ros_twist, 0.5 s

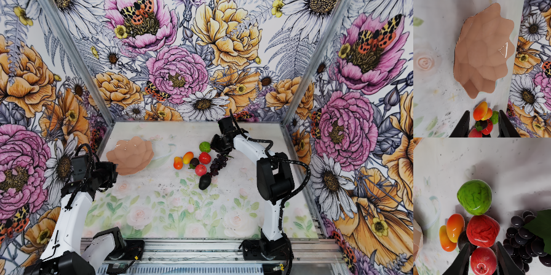R 446 -94 116, 37 37 -85, -25 -84 -48, 32. L 284 351 171, 71 -5 -70, 70 -3 71, 35. Camera -133 -39 893, 64 -2 -77, 0 -100 2

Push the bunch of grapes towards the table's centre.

right_twist: {linear: {x: 0.149, y: -0.021, z: -0.004}, angular: {x: 0.43, y: 0.18, z: -0.45}}
right_gripper: {position: 0.035}
left_twist: {linear: {x: 0.000, y: 0.000, z: 0.000}, angular: {x: 0.00, y: 0.00, z: 0.00}}
left_gripper: {position: 0.036}
